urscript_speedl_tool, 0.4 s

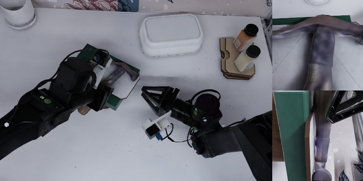R 58 694 348, -86 4 50, -3 -100 2, 28. L -68 677 360, 41 68 61, 84 -1 -55, 51. Camera 833, 4 89 45, 100 -4 0

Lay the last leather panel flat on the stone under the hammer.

speedl(in_tool([0.000, 0.057, -0.040, 0.15, 0.01, -0.01]), a=5) # right
rq_move(171) # right
speedl(in_tool([0.009, -0.001, -0.011, 0.00, 0.00, 0.00]), a=5) # left
rq_move(90) # left
